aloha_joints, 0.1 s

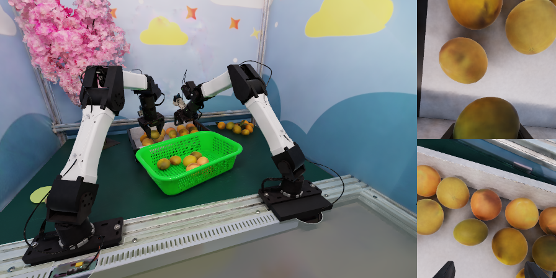R joints 26 132 108 -21 -3 -4, 552 -37 108, 62 34 -71, 50 -87 2, 61. L joints -24 134 123 -68 -1 -49, 458 105 93, 18 -6 -98, 41 -90 14, 49. Camera -402 90 432, 88 -26 -40, -28 -96 0
[-0.412, 2.339, 2.149, -1.186, -0.018, -0.858, 0.52, 0.455, 2.298, 1.883, -0.367, -0.047, -0.076, 0.65]

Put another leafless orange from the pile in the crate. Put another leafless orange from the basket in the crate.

[-0.421, 2.367, 2.062, -1.015, 0.010, -0.975, 0.46, 0.371, 2.237, 1.832, -0.441, -0.077, -0.067, 0.64]
